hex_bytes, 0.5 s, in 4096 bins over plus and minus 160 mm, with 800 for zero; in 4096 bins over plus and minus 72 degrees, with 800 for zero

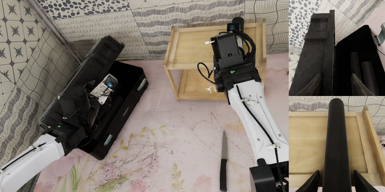R 81 639 517, 18 64 74, 97 -1 -23, 60. L -366 640 516, -1 38 93, 54 78 -31, 51. Camera 866, -25 79 56, 95 30 0

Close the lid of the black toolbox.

8008008008008008005BB7CCB7F78E8A48278D3755
